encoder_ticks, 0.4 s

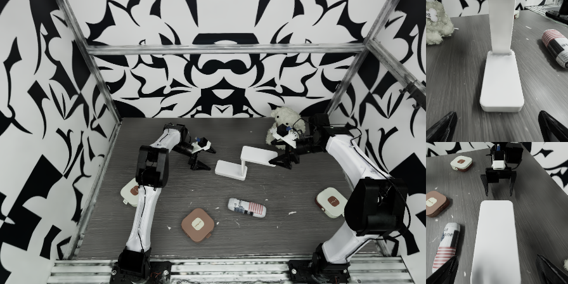R joints -1 98 82 -55 -52 -64, 371 -174 208, 21 79 -58, 96 -26 -1, 88. L joints -9 152 126 -70 68 99, 443 66 51, -23 -90 -36, -97 25 -2, 89. Camera -122 67 885, 63 -1 -78, -1 -100 1
2039,3164,2986,1424,1451,1315,88,1945,3781,3477,1256,2824,3175,89

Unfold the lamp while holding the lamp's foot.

2039,3164,2986,1424,1451,1315,90,1954,3794,3490,1209,2826,3213,89
